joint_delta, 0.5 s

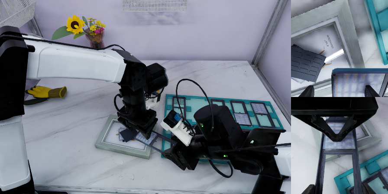R joints 52 49 14 -4 -6 -5, 154 -82 78, 39 66 -64, 86 -51 -1, 53. L joints -52 109 81 -61 3 -21, 209 15 72, -3 -6 -100, -52 -85 7, 60. Camera -148 -32 558, 73 5 -68, 5 -100 -2

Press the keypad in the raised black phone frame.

R501500505506500500487 L501492545439484497499
